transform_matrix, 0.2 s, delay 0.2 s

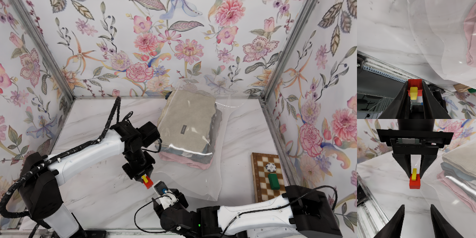R 121 1 141, 69 57 -46, 64 -76 2, 53. L 189 65 141, -16 -13 -98, 64 -77 -1, 27. Camera -133 -67 876, 64 0 -77, 0 -100 -1
right matrix: 0.334 0.645 0.687 0.121 0.310 -0.764 0.566 0.001 0.890 0.024 -0.455 0.141; gripper: 0.053
left matrix: 0.749 0.643 -0.162 0.189 0.630 -0.766 -0.126 0.065 -0.205 -0.008 -0.979 0.141; gripper: 0.027

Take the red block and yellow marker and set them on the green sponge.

right matrix: 0.335 0.645 0.687 0.120 0.302 -0.764 0.570 0.003 0.892 0.016 -0.451 0.144; gripper: 0.054
left matrix: 0.749 0.643 -0.163 0.189 0.630 -0.766 -0.125 0.065 -0.205 -0.009 -0.979 0.141; gripper: 0.016
